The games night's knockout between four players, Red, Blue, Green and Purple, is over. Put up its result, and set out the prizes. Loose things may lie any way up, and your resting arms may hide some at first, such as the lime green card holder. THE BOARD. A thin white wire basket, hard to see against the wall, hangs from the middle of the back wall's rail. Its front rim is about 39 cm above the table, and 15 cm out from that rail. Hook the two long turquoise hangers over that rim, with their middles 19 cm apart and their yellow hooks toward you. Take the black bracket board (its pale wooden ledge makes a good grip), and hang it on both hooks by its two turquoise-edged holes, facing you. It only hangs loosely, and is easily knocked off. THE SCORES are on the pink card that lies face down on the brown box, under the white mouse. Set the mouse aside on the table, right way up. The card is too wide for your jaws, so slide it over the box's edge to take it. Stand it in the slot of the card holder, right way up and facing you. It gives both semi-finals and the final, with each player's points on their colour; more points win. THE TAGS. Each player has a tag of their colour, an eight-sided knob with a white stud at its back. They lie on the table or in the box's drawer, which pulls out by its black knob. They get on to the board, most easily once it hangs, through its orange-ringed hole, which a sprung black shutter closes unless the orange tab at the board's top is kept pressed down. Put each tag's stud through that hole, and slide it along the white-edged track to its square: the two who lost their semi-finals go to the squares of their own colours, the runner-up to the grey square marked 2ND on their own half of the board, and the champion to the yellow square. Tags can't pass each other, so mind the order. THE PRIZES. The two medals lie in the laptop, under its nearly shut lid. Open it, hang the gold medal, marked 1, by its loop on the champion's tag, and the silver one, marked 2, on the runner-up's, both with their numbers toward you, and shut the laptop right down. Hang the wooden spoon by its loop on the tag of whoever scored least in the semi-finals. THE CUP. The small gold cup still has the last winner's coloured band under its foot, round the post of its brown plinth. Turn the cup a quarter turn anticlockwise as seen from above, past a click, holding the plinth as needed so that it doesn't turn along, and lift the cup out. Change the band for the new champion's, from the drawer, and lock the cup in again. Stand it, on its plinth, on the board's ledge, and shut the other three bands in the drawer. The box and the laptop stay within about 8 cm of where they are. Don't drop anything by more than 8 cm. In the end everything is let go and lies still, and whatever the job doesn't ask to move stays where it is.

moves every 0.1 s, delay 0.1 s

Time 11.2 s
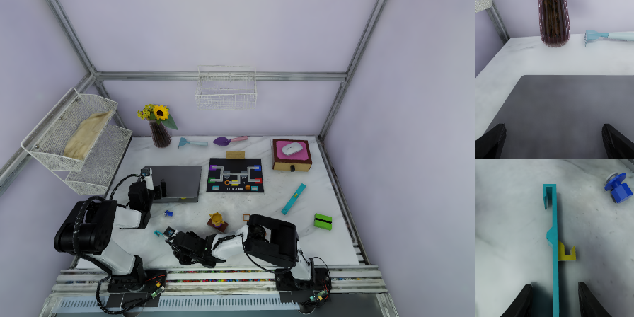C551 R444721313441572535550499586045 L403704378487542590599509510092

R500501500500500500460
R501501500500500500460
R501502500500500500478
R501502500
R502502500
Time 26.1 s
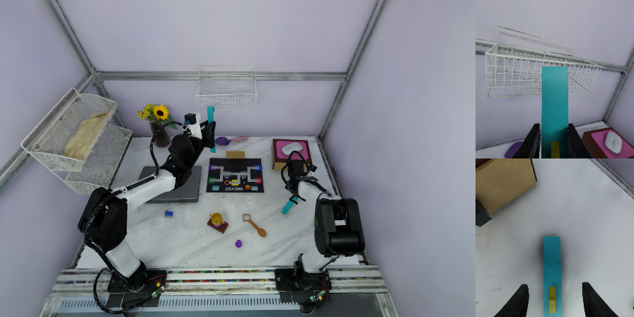C551 R578711368538584538572498431053 L474635405533486593593488465024

L471487535527463510490
L482485538523469506490
L485479531518478501490
L483478523512485498490
L483483510508490497490
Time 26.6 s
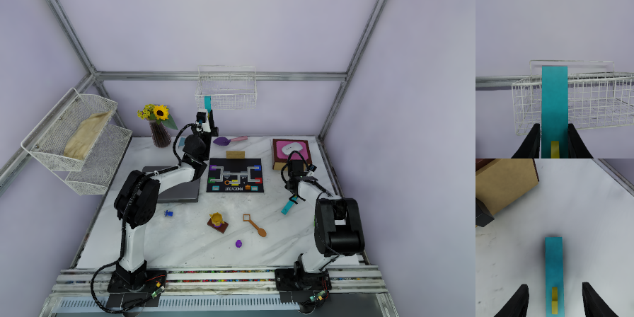C551 R578711369538584538572499431053 L471632420507466594600504494024

L485489505506493497490
L490503503503495498490
L494510503501496499490
L494510503500497499490
L494510503500497499490
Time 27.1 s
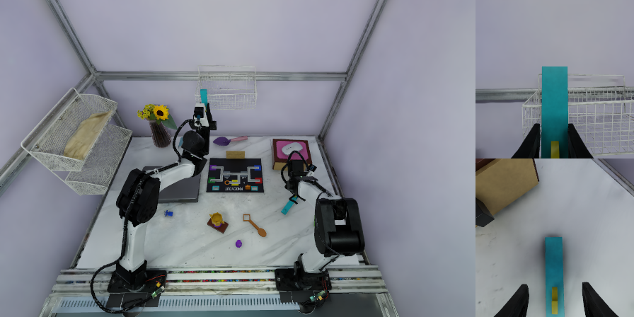C551 R578711369538584538572499431053 L468627420503461592600502497024

L495510503
L496509503
L497506501
L499503500
hold
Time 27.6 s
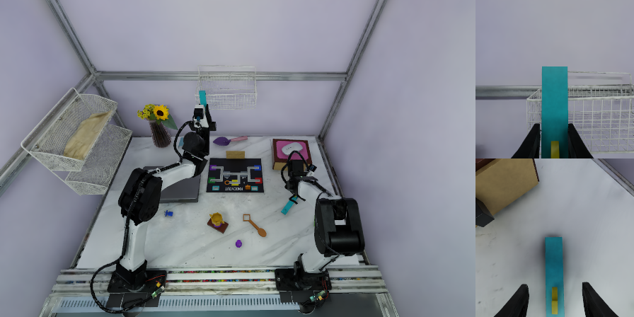C551 R578711369538584538572499431053 L467629421501460592600501500024

L500502500
L501503500
hold
hold
hold
